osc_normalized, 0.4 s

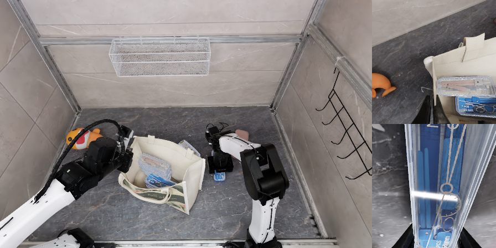R 315 -208 21, -3 -6 -100, 7 -100 6, 52. L 294 153 235, 76 -24 -61, -39 -91 -13, 3. Camera -130 -61 886, 65 0 -76, 0 -100 -1

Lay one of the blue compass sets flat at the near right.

[0.002, -0.004, 0.003, -0.002, -0.001, -0.010, 0.02, 0.000, 0.000, 0.000, 0.000, 0.000, 0.000, 1.00]
